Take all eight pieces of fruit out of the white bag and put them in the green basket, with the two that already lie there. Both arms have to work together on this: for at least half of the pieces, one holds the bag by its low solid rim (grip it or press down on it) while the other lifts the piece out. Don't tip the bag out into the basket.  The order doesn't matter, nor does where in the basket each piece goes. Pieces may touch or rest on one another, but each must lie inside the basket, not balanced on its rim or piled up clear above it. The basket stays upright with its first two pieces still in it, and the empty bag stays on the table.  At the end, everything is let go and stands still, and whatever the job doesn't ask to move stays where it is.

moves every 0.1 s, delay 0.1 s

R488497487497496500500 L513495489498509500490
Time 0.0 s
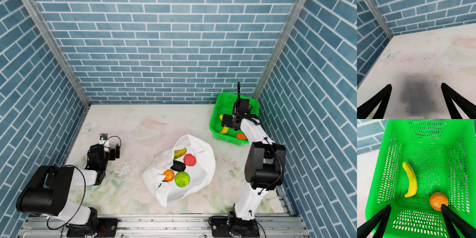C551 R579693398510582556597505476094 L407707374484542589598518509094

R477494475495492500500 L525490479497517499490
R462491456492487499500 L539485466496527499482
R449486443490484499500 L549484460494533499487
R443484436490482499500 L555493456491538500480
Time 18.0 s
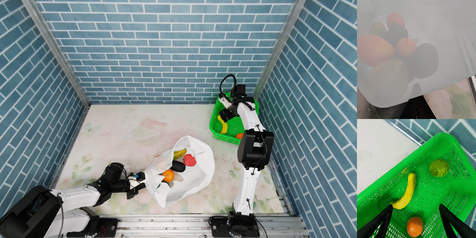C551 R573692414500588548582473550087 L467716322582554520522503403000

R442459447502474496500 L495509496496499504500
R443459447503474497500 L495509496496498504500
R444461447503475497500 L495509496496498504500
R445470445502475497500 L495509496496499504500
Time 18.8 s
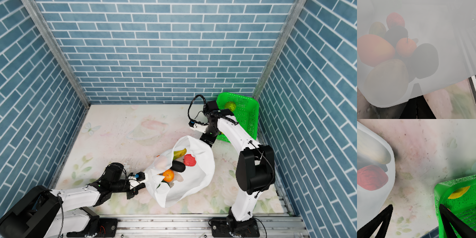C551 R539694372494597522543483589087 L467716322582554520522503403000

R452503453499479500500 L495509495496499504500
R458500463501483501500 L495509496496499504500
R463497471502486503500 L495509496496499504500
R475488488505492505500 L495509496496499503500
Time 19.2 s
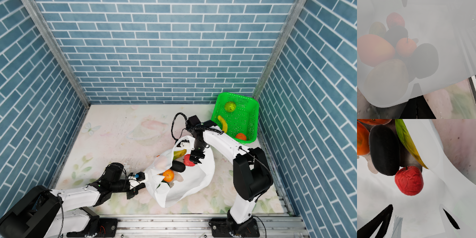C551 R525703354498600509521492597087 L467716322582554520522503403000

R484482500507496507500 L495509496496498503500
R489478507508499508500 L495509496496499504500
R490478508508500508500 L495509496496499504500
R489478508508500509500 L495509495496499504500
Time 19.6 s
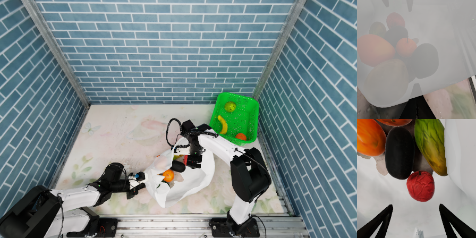C551 R523705350500600507516493599087 L467716322582554520522503403000

R489478508508500509500 L496509496496498503500
R490480508507500508500 L495509496496498503500
R491486506505500507500 L495509496496498504500
R493493504503500504500 L495509496496499504500
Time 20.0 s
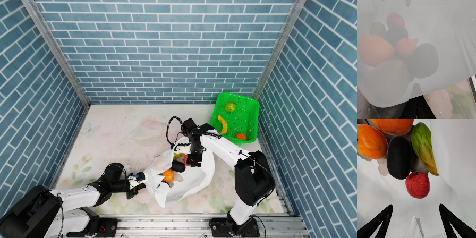C551 R521700351495599512516489598087 L467716322582554520522503403000

R495497504501500503500 L495510496496498504500
R497498503 L495509495496499504500
R498498502 L495509496496498503500
R499498502 L495509496496498503500
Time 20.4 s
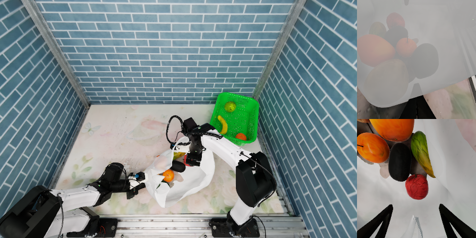C551 R520700352492599513516488598087 L467716322582554520522503403000

R500499502 L495510495496499504500
L495510495496499504500
L495509495496499504500
L495509495496498504500
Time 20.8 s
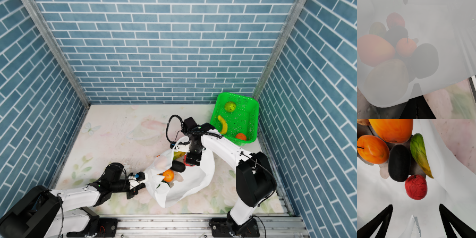C551 R520699352492599514516488598087 L467716322582554520522503403000

L496509496496498503500
L495510496496499503500
R500514501 L496510495496499503500
R498528502 L496509495496499503500
R498540502 L495509495496499504500
R499547501 L496509495496499504500
R498544503 L495509495496498504500
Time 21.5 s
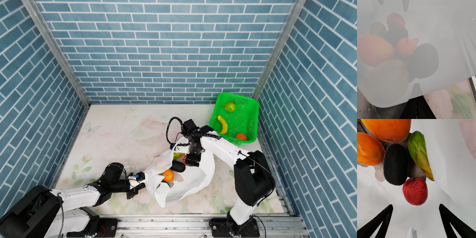C551 R519705353491599514517487598087 L467716322582554520522503403000

R497539504 L495509495496498504500
R497531504 L496509495496499504500
R498527502 L496509495496499503500
R499520500 L496509495496499503500
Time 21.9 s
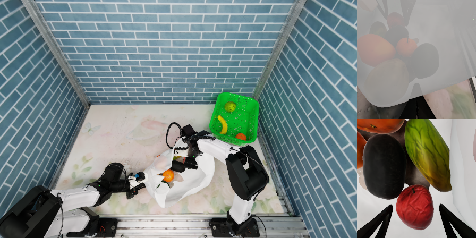C551 R519715355491599514517487598087 L467716322581554520523503403000

R501515498 L496509495496499503500
R502512496 L496509495496499503500
R503511494 L496509495496499503500
R503512493497499498500 L496509495496499503500
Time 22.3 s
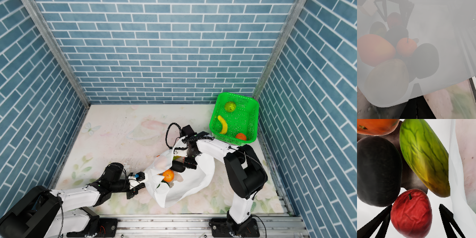C551 R518716356490598516517486598087 L467716322582554520523503403000

R504512493497499498500 L496509495496499503500
R503510494497499498500 L496509495496499503500
R502506496 L496509495496499503500
R500502499500499499460 L496509495496499503500
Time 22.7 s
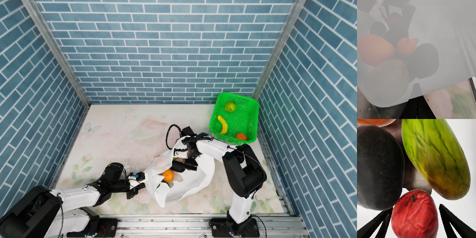C551 R518719355492599514516488598087 L467716322582554520523503403000

R500500499500499499460 L496509495496499503500
R500500499500500499460 L496509495496499503500
R501500500500500499460 L496509495496499503500
R501500500500500499460 L496509495496499503500
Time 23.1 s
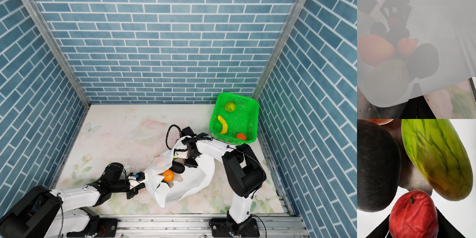C551 R519719355492599514516488598057 L467716322581554520523503403000

R501500500500500499460 L496509495496499503500
L496509495496499503500
L496509495496499503500
L496509495496499503500
L496509495496499503500
L496509495496499503500
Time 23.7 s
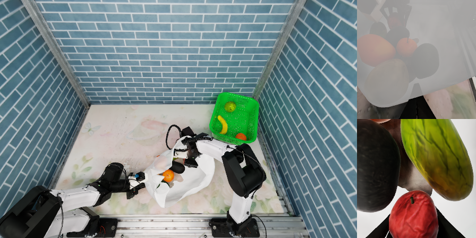C551 R519719355492599514516488598057 L467716322581554520523503403000

L496509495496499503500
L496509495496499503500
L496509495496499503500
R500483500 L496509495496499503500
R500466500 L496509495496499503500
R504446507503507502490 L496509495496499503500
R509430512506513504490 L496509495496499503500
R519421518508523506490 L496509495496499503500
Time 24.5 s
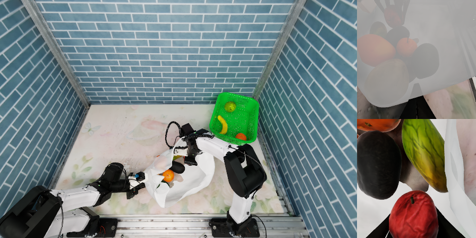C551 R519711356493599513518488598057 L467716322581554520523503403000

R527420523509530507490 L496509495496499503500
R540434533508535508490 L496509495496499503500
R549448539508536508490 L496509495496499503500
R556466547508535507490 L496509495496499503500
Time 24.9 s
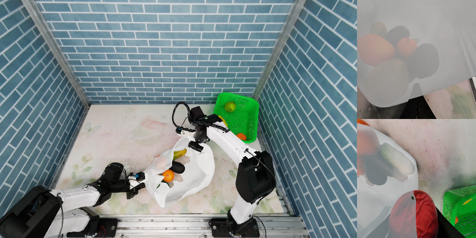C551 R527689366492596525545481587057 L467716322581554520523503403000

R557478552508532507490 L496509495496499503500
R555488557508530507490 L496509495496499503500
R554492561508530508490 L496509495496499503500
R553488564511530508490 L496509495496499503500
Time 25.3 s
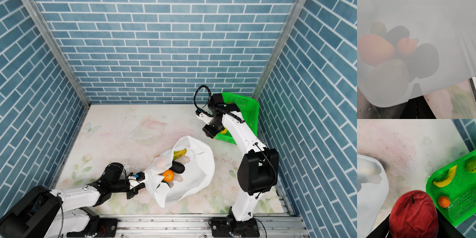C551 R547684381497595532573480565056 L467716322581554520523503403000

R553484567514530508490 L496509495496499503500
R552482567515530508490 L496509495496499503500
R552482566514530507490 L496509495496499503500
R545484558513526507490 L496509495496499503500
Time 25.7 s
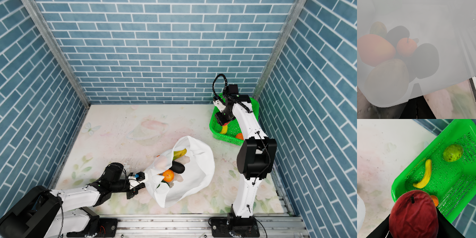C551 R566683400503592539590481538056 L467716322581554520523503403000

R538486546511523506490 L496509495496499503500
R522489525507515504490 L496509495496499503500
R510490513505509503490 L496509495496499503500
R504490505504505502490 L496509495496499503500
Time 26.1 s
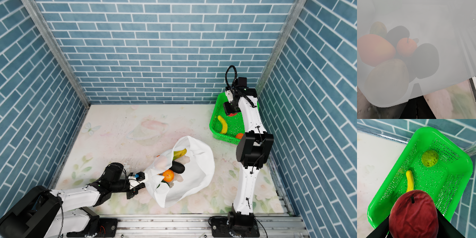C551 R577682413508589545597482518056 L467716322581554520523503403000

R502490505504503501490 L496509495496499503500
R502489506505502501490 L496509495496499503500
R501488507505502500490 L496509495496499503500
R501490507505502500490 L496509495496499503500
